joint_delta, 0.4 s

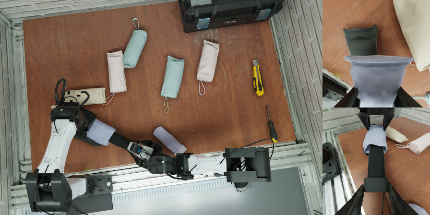R joints 83 95 35 24 22 14, 115 87 78, 46 70 -55, 83 -56 -1, 52. L joints -8 86 54 -59 0 -63, 236 268 78, -1 0 -100, 82 -58 0, 53. Camera 67 4 1193, 17 -3 -98, -15 -99 1

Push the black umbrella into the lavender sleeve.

R497499510505497501488 L501500498490510501490
